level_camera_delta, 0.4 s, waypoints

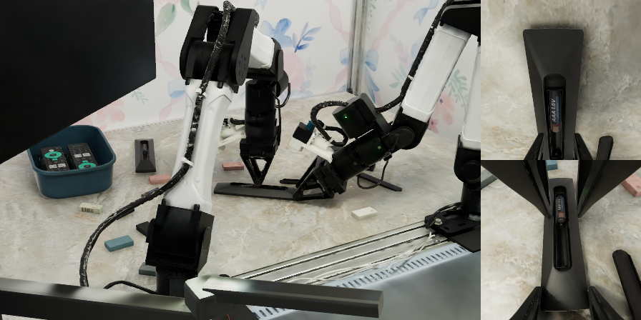R 130 621 1273, -77 62 15, 20 1 98, 43. L 46 598 1290, 1 100 1, 17 -1 99, 23. Camera 639, 1 40 92, 100 -1 0

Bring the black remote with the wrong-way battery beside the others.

R500500500500500500489 L499512496499500500499
